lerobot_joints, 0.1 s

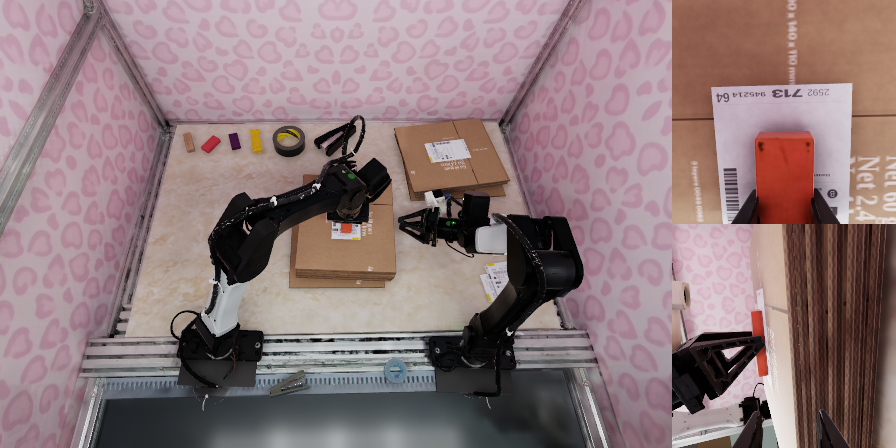R joints 0 100 33 22 -69 47, 313 -147 84, 24 94 -26, -7 -25 -97, 32. L joints -47 116 95 -56 -13 -44, 329 7 91, 31 1 -95, -2 -100 -1, 29. Camera -158 34 941, 48 0 -88, 3 -100 1
{"right_j1.pos": -0.3, "right_j2.pos": 100.2, "right_j3.pos": 33.3, "right_j4.pos": 21.7, "right_j5.pos": -69.3, "right_j6.pos": 46.8, "right_grip.pos": 34, "left_j1.pos": -47.5, "left_j2.pos": 116.5, "left_j3.pos": 95.3, "left_j4.pos": -55.6, "left_j5.pos": -13.2, "left_j6.pos": -44.1, "left_grip.pos": 30}

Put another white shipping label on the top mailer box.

{"right_j1.pos": -0.2, "right_j2.pos": 100.2, "right_j3.pos": 32.0, "right_j4.pos": 23.4, "right_j5.pos": -69.4, "right_j6.pos": 47.7, "right_grip.pos": 33, "left_j1.pos": -47.8, "left_j2.pos": 119.0, "left_j3.pos": 93.8, "left_j4.pos": -56.6, "left_j5.pos": -13.1, "left_j6.pos": -44.5, "left_grip.pos": 13}
